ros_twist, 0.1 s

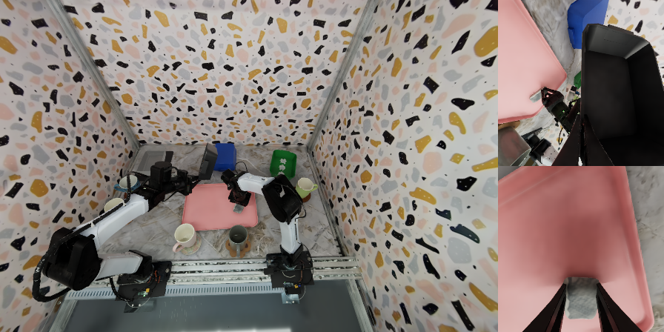R 295 -104 22, 14 -7 -99, -40 -92 1, 40. L 324 88 210, 56 -70 -45, 57 -7 82, 4. Camera -180 -62 891, 64 -9 -76, -8 -100 5

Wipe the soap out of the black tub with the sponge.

right_twist: {linear: {x: 0.000, y: 0.000, z: 0.000}, angular: {x: 0.01, y: 0.02, z: -0.01}}
right_gripper: {position: 0.034}
left_twist: {linear: {x: 0.002, y: -0.005, z: -0.006}, angular: {x: 0.00, y: 0.00, z: 0.00}}
left_gripper: {position: 0.000}
